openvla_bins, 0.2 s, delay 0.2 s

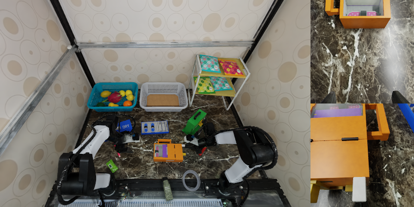R 191 276 880, -82 35 45, 3 -76 65, 0. L -137 245 800, 57 54 62, -3 76 -64, 65. Camera 875, 0 -64 -77

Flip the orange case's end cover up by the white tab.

128 121 118 128 128 128 16 128 128 128 128 128 128 180
